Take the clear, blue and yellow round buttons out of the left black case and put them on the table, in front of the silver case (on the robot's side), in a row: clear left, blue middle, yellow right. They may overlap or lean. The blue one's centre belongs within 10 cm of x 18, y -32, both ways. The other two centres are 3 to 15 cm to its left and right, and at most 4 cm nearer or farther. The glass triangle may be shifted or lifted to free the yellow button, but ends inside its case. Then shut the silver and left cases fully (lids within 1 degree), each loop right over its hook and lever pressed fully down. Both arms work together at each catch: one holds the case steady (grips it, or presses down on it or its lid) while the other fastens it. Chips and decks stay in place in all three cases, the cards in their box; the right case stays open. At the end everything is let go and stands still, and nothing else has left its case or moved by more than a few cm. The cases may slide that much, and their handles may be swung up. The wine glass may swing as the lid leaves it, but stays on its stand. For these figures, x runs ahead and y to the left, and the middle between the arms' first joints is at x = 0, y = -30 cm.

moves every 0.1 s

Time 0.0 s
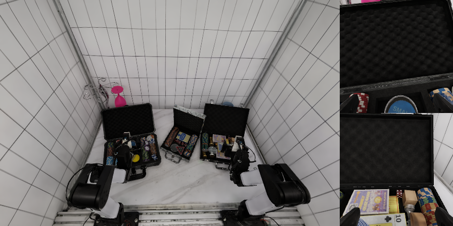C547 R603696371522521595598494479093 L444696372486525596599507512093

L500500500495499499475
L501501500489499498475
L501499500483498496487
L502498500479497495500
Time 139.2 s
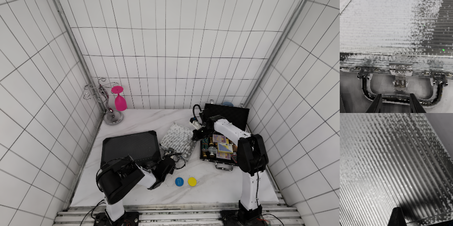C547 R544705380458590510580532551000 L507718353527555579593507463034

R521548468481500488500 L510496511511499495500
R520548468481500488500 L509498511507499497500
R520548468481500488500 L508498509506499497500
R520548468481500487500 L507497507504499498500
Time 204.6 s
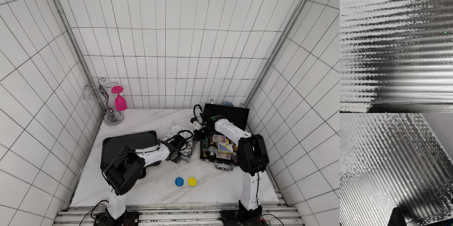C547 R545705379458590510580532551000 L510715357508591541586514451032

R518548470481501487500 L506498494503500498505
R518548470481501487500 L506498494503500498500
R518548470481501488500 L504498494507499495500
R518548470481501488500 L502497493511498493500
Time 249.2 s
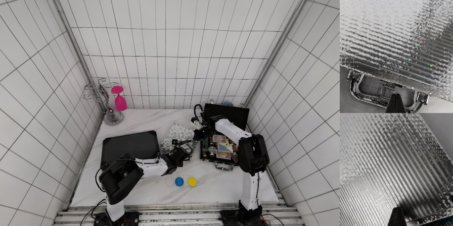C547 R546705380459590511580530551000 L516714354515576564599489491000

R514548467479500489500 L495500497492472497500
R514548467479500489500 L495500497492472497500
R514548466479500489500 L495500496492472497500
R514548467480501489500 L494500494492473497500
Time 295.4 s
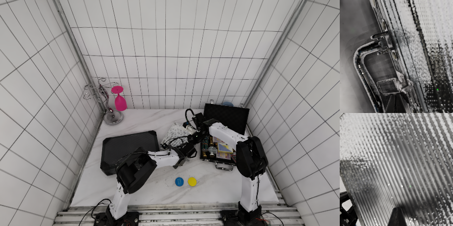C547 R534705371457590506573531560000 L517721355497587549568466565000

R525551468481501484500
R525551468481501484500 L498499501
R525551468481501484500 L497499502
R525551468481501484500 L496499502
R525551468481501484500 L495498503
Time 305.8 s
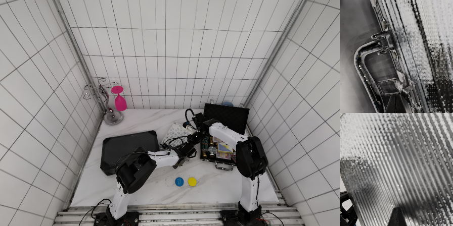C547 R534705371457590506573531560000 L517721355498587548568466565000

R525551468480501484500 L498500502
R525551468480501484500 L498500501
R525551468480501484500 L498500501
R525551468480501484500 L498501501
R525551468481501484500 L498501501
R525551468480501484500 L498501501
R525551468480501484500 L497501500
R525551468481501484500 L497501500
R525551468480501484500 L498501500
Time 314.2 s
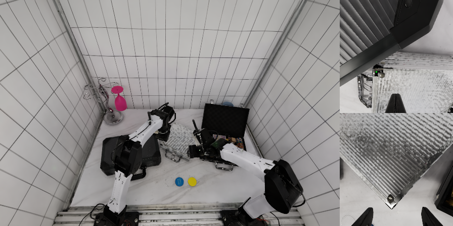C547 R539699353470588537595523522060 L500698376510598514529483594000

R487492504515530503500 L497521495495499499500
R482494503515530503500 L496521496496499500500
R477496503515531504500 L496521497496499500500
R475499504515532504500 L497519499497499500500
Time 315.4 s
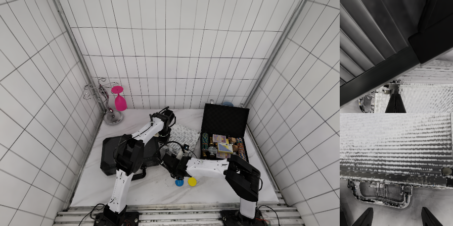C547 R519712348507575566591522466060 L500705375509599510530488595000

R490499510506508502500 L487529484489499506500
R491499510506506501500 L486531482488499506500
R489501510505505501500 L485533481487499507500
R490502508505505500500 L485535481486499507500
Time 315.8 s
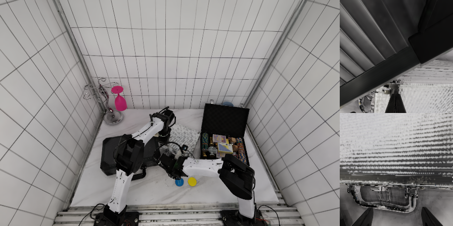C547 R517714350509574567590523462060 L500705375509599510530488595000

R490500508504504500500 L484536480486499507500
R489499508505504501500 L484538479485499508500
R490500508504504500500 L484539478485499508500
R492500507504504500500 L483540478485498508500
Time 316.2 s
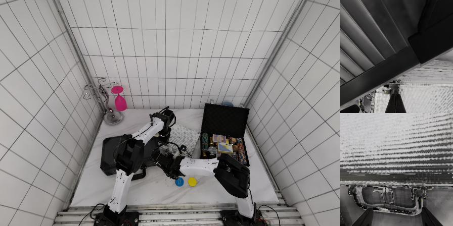C547 R515715351511573567589524461060 L500705375509599510530488595000

R493498506504503500500 L483540478485499508500
R496496504504503500500 L483540478485499508500
R496495504504502500500 L483540478485499508500
R496495504503502500500 L483540478485499508500
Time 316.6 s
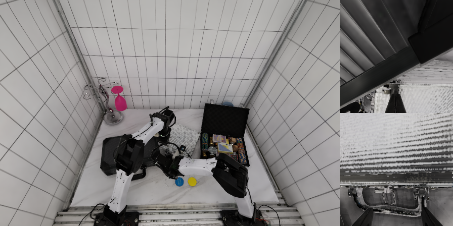C547 R514716351511573568588524459060 L500705375509599510530488595000

R496495504503502499500 L483540478485499508500
R497496503503501499500 L483540478485499508500
R499498501 L483540478485499508500
L483540478485499508500
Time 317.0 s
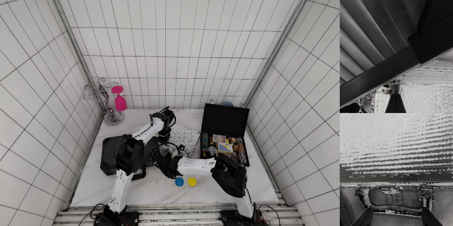C547 R513714352512571570588525459060 L500705375509599510530488595000

L483540478485499508500
L483540478485499508500
L483540478485498508500
L483540478485499508500
L483540478485499508500
L483543476485499508500
L482545475485499508500
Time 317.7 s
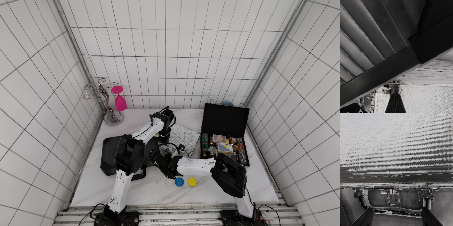C547 R513714352513570570588525459060 L500705375509599510530488595000

L481548474485499508500
L481550473484499508500
L481550473484499508500
L481550473483499509500
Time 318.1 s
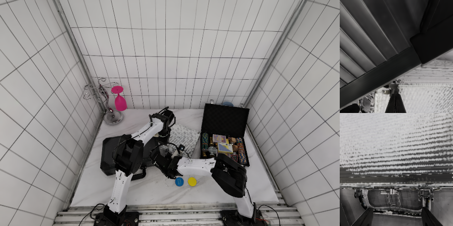C547 R513714352513570570588525459060 L500705375510599511529486595000

L481550473483499509500
L481550473483499509500
L481550473483499509500
L481550473483499509500
L481550473483499509500
L481550473483499509500
R499499503497498505500 L481550473482499509500
R497498505494496509500 L481550473482499509500
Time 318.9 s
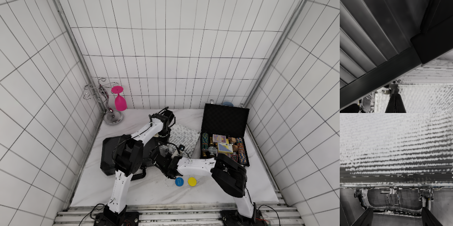C547 R513715352512571569588525459060 L500705375510599512529486595000

R495496506492493513500 L481550473482499509500
R492490508491492516500 L481550473482499509500
R491489509491491517500 L481550473482499509500
R490489508491490517500 L481550473482499509500
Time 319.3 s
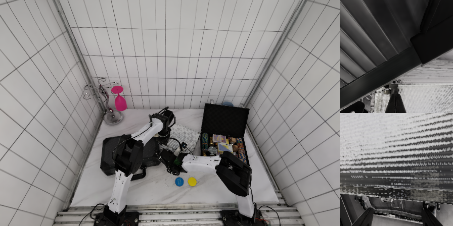C547 R513716354501578563587531461060 L500705375510599512529486595000

R488488505491489517500 L481550473482499509500
R488485505493490516500 L481550473482499509500
R489484505496493513500 L481550473482499509500
R490484504499495509500 L481550473482499509500
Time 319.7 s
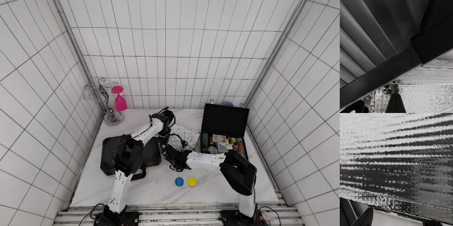C547 R512716355489583555586535463060 L500705375510599512529486595000

R492484504502496507500 L481550473482499509500
R493484504502497506500 L481550473482499509500
R493484504502497506500 L481550473482499509500
R494484504502498506500 L481550473482499509500
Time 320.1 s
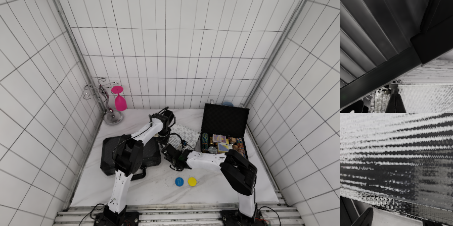C547 R511715355487583554586537464060 L500705375510599512529486595000

R495485503502498505500 L481550473482499509500
R496490501501499504500 L481550473482499509500
R498497499 L481550473482499509500
R500502499 L481550473482499509500
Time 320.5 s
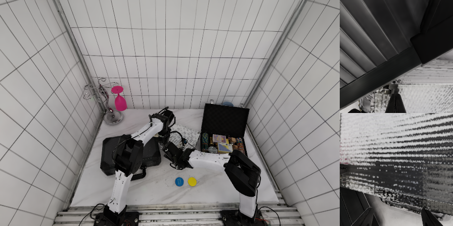C547 R510712356482581556584542466060 L500705375510599512529486595000

R501503499 L481550473482499509500
R501502500 L481550473482499509500
R501502500 L481550473482499509500
R501502500 L481550473482499509500
R501502500 L481550473482499509500
R501502500 L481550473482499509500
R501502500 L481550473482499509500
R501502500 L481550473482499509500
L481550473482499509500
L481550473482499509500
L481550473482499509500
L481550473482499509500
L481550473482499509500
L481550473482499509500
L481550473482499509500
R501504501 L481550473482499509500
R501507502 L480550473482499509500
R501508502 L481550473482499509500
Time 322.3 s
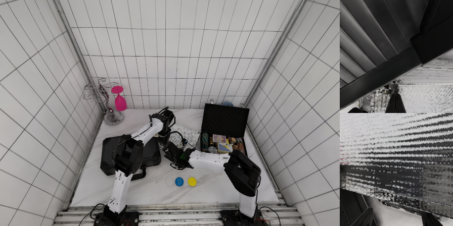C547 R510712356483581555584541466060 L500705375510599512529486595000

R500509503 L481550473482499509500
R500511504 L481550473482499509500
R500512503 L481550473482499509500
R500512503 L481550473482499509500
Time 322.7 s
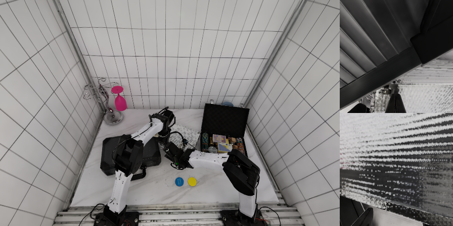C547 R511714357483581556584542465060 L500705375510599512529486595000

R499512502 L481550473482499509500
R498510502 L481550473482499509500
R498510501 L481550473482499509500
R498510501 L480550473482499509500
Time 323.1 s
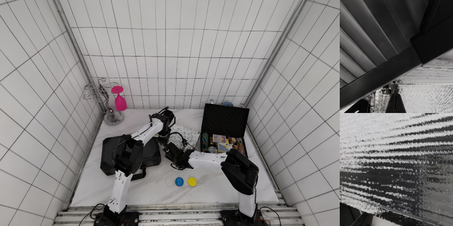C547 R511716357483581556584542465060 L500705375510599512529486595000

R498511501 L481550473482499509500
R499513500 L481550473482499509500
R500513500 L481550473482499509500
R501514499 L480550473482499509500
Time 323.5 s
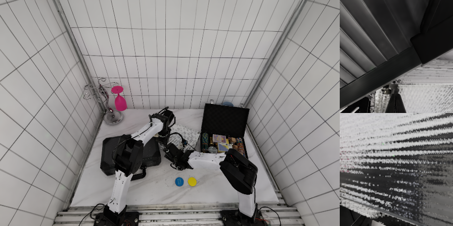C547 R510717358481580557583544466060 L500705375510599512529486595000

R502513498499499497500 L481550473482499509500
R502513498498499497500 L481550473482499509500
R503512497498499497500 L481550473482499509500
R503512497498499497500 L481550473482499509500
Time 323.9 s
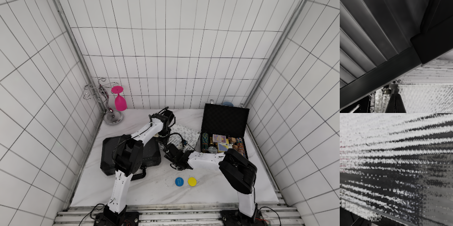C547 R510717358481580557583544466060 L500705375510599512529486595000

R504512497498499497500 L481550473483499509500
R504511497498499497500 L481550473482499509500
R504511497498499496500 L480550473482499509500
R505510496498499497500 L481550473482499509500
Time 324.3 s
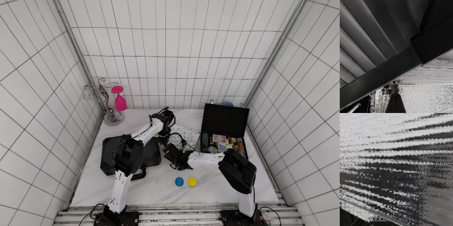C547 R509718359480579558583544467060 L500705375510599512529486595000

R500500500500500500500 L481550473482499509500
R500500500 L481550473482499509500
L481550473482499509500
L481550473482499509500
R498500500499500499500 L481550473482499509500
R495499500499500498500 L481550473482499509500
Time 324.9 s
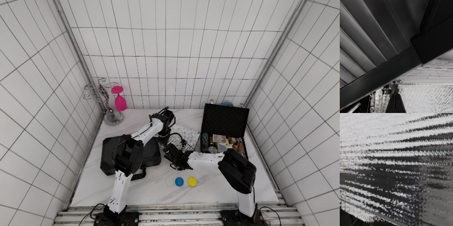C547 R509718359481579558584544467060 L500705375510599512529486595000

R492499501498500497500 L480550473482499509500
R492498500499500497500 L480550473482499509500
R495498501 L481550473482499509500
R497498500 L481550473482499509500
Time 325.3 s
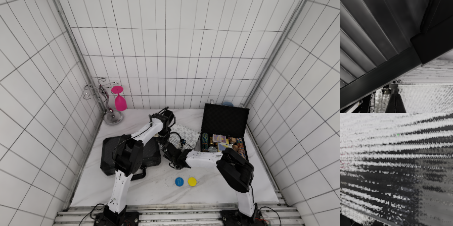C547 R509718359483581557585542467060 L500705375510599512529486595000

R496497500 L481550473482499509500
R496497500 L480550473482499509500
R496497500 L481550473482499509500
R497498500 L481550473482499509500
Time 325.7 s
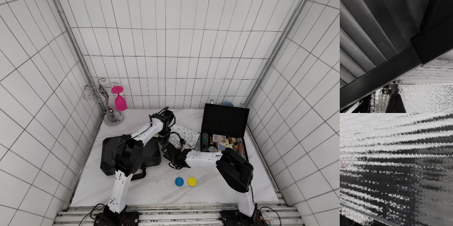C547 R509718359484581557585540466060 L500705375510599512529486595000

R497498500 L481550473482499509500
R497497500 L481550473483499509500
R497497500 L481550473482499509500
R497497500 L481550473482499509500
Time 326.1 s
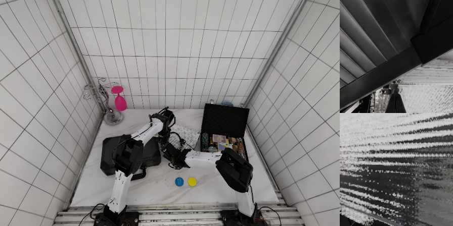C547 R509718359485581557585540466060 L500705375510599512529486595000

R497497500 L481550473482499509500
R497498500 L481550473482499509500
R498498501 L481550473482499509500
R498498501 L480550473482499509500
R498498501 L481550473482499509500
R498498501 L481550473482499509500
R498498501 L481550473482499509500
R498498500 L481550473482499509500
R498498500 L481550473482499509500
R498498501 L480550473482499509500
R498498500 L481550473482499509500
R498498500 L481550473482499509500
R498498500 L481550473482499509500
R498498501 L481550473482499509500
R498498501 L481550473482499509500
R497498501 L481550473482499509500
R496498501 L481550473482499509500
R497498501 L481550473482499509500
R497499501 L481550473482499509500
R497499502 L480550473482499509500
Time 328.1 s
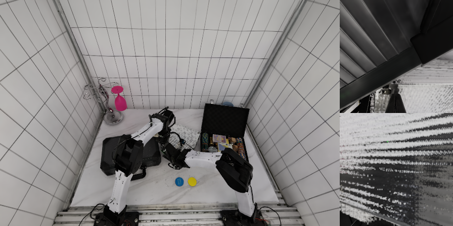C547 R508718359484581557585540466060 L500705375510599512529486595000

R497499502 L481550473482499509500
R497499502 L481550473482499509500
R497499501 L481550473482499509500
R497499501 L481550473482499509500
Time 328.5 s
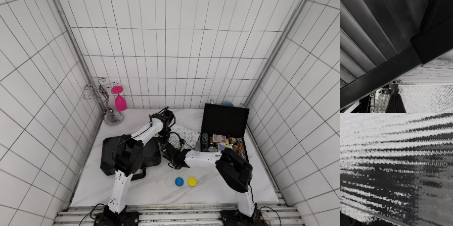C547 R508718359485581557585540466061 L500705375510599512529486595000

R498499501 L481550473482499509500
R498499501 L481550473482499509500
R498499501 L481550473482499509500
R498499501 L481550473482499509500
R498499501 L481550473482499509500
R498498501 L481550473482499509500
R498499501 L481550473482499509500
R498499501 L481550473482499509500
R498499501 L481550473482499509500
R498499501 L481550473482499509500
R498499501 L481550473482499509500
R498499501 L481550473482499509500
R498499501 L481550473482499509500
R498499501 L481550473482499509500
R498499501 L481550473482499509500
R498498501 L481550473482499509500
R498499501 L481550473482499509500
R498499501 L481550473482499509500
R499499502 L480550473482499509500
R499499503 L481550473482499509500
R500498504 L481550473482499509500
R500497505 L481550473482499509500
R500496504 L481550473482499509500
R500494504 L481550473482499509500
R500493504 L481550473482499509500
R500491504 L481550473482499509500
R500491504 L481550473482499509500
R500491504 L481550473482499509500
R500491504 L480550473482499509500
R500492504 L481550473482499509500
R500492504 L481550473482499509500
R500492504 L481550473482499509500
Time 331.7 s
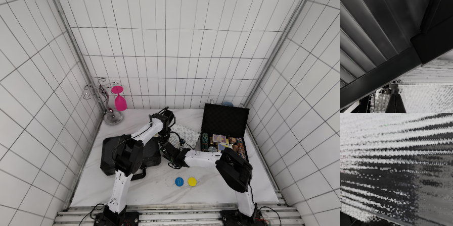C547 R508718359485582556585539466061 L500705375510599512529486595000

R500493504 L481550473482499509500
R500493504 L480550473482499509500
R500493504 L481550473482499509500
R500493503 L481550473482499509500
R500494503 L481550473482499509500
R499494503 L481550473482499509500
R499494503 L481550473482499509500
R499494502 L481550473482499509500
R499494502 L481550473482499509500
R499494502 L481550473482499509500
R499494503 L481550473482499509500
R499493502 L481550473482499509500
R499493502 L481550473482499509500
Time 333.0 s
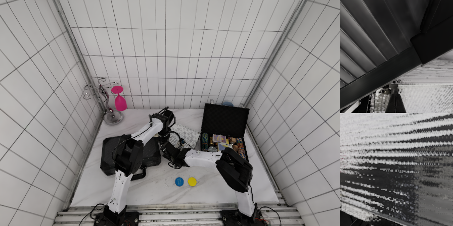C547 R508718359484582555586539466061 L500705375510599512529486595000

R499492502 L481550473482499509500
R499492502 L481550473482499509500
R499494501 L481550473482499509500
R499494501 L481550473482499509500
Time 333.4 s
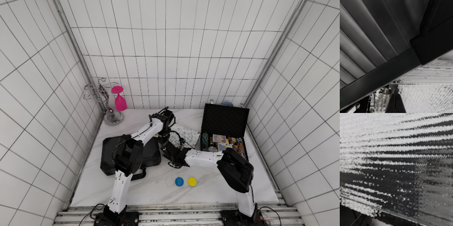C547 R508716359484582556585540466061 L500705375510599512529486595000

R500494502 L481550473482499509500
R500494502 L481550473482499509500
R500494502 L481550473482499509500
R500494502 L481550473482499509500
R500494502 L481550473482499509500
R500495502 L481550473482499509500
R499495501 L481550473482499509500
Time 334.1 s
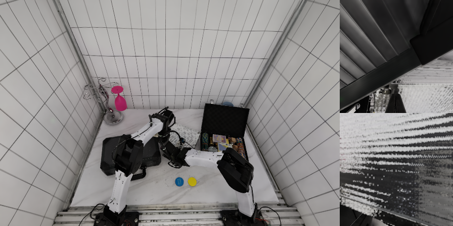C547 R508716359484582555585539466061 L500705375510599512529486595000

R499495502 L481550473482499509500
R500496502 L481550473482499509500
R499496502 L481550473482499509500
R499496502 L481550473482499509500
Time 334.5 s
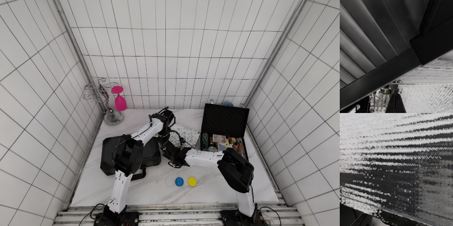C547 R508715359485582555585539466061 L500705375511599512529486595000

R499497502 L481550473482499509500
R498499501 L481550473482499510500
R498504500 L481550472482499510500
R502511498 L482550471482499509500
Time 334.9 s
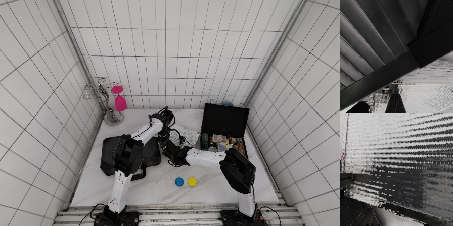C547 R507712360483580558584542467061 L500705375510599512529486595000

R502512498 L482550471482499509500
R502512498 L482550471482499509500
R502510497 L482550471482499509500
R502510497 L482550471482499509500
R502509497 L482550471482499509500
R502508497 L482550471482499509500
R502508497 L482550471482499509500
R502508497 L482550471482499509500
R502508497 L482550471482499509500
R502508497 L482550471482499509500
R502508497 L482550471482499509500
R502508497 L482550471482499509500
R502507497 L482550471482499509500
R502507498 L482550471482499509500
R507505494 L482550471482499509500
R511504491 L482550471482499509500
R515503489 L482550471482499509500
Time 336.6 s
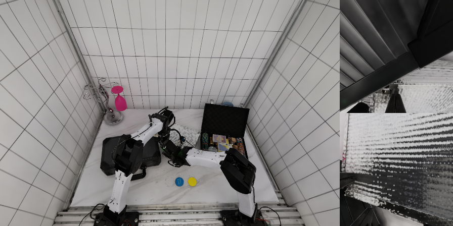C547 R507711360482579558584543467061 L500705375510599512529485595000

R517503488 L482550471482499509500
R517509488497500496500 L482550471482499509500
R516516489495500495500 L482550471482499509500
R519526484496502493500 L482550471482499509500
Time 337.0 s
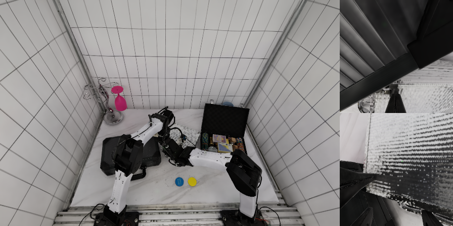C547 R507705361477575562581550469061 L500705375511599512529485595000

R519527483499503494500 L482550471482499510500
R519526480504506497500 L482550471482499510500
R521526478507509497500 L482550471482499509500
R522528478508511497500 L482550471482499509500
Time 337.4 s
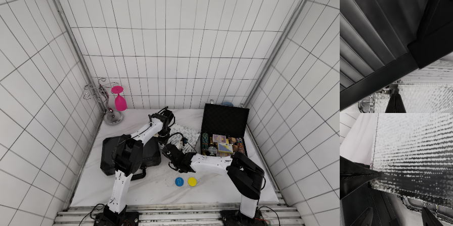C547 R506704359476565572576559472061 L500705375511599512529485595000

R522527481509511498500 L482550471482499510500
R523527486505509496500 L482550471482499510500
R523527489500506493500 L482550471482499509500
R522526491496504491500 L482550471482499509500
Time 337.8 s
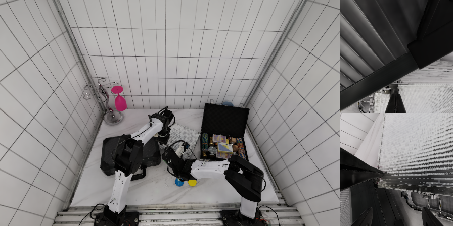C547 R506703358477554581569568474061 L500705375511599512529485595000

R523531489493502489500 L482550471482499510500
R523534487492501488500 L482550471482499510500
R523535487491501487500 L482550471482499509500
R521532487492501487500 L482550471482499509500
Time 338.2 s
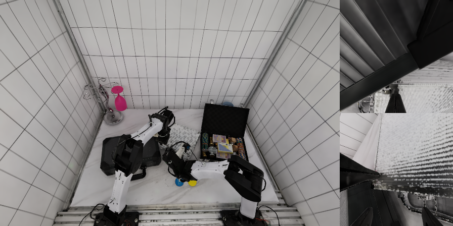C547 R508705357479555580569567472061 L500705375511599512529485595000

R517526490493500489500 L482550471482499510500
R513521492494500491500 L482550471482499510500
R509516494496500493500 L482550471482499509500
R505511496497500495500 L482550471482499510500
